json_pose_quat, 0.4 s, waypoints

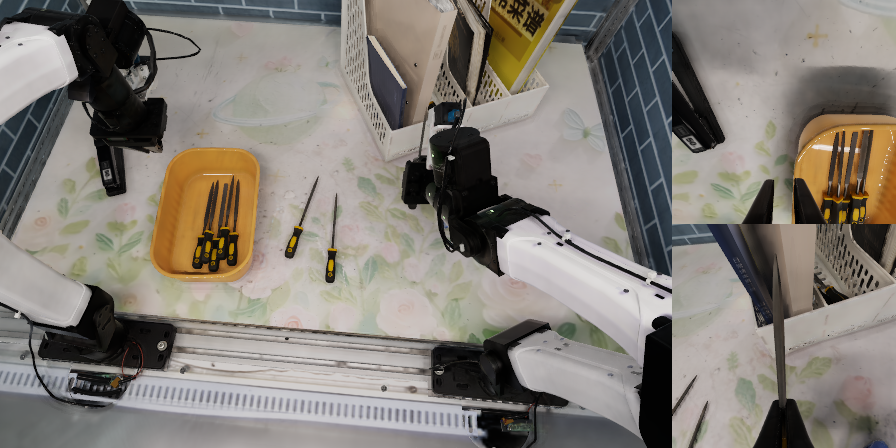R 311 -169 112, 77 22 -59, 18 -98 -13, 4. L 304 279 118, 12 1 -99, 9 -100 0, 17. Camera -96 -63 710, 43 3 -90, 9 -100 0
{"right": {"position": [0.311, -0.169, 0.112], "rotation": [0.098, -0.892, -0.051, -0.439], "gripper": 0.004}, "left": {"position": [0.304, 0.279, 0.118], "rotation": [0.004, -0.997, -0.047, -0.058], "gripper": 0.017}}

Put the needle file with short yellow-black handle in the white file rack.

{"right": {"position": [0.364, -0.189, 0.179], "rotation": [0.147, -0.780, -0.094, -0.601], "gripper": 0.000}, "left": {"position": [0.305, 0.280, 0.118], "rotation": [-0.001, -0.997, -0.046, -0.055]}}
